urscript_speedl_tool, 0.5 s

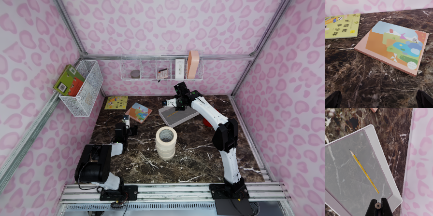R 84 712 601, -26 83 49, -5 -52 85, 6. L -236 805 501, 0 46 89, 100 6 -3, 92. Camera 879, 0 78 63, 100 1 0

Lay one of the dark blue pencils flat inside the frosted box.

speedl(in_tool([0.017, -0.059, 0.137, 0.20, 0.03, -0.55]), a=5) # right
rq_move(250) # right
speedl(in_tool([0.000, 0.000, 0.000, 0.00, 0.00, 0.00]), a=5) # left
rq_move(0) # left
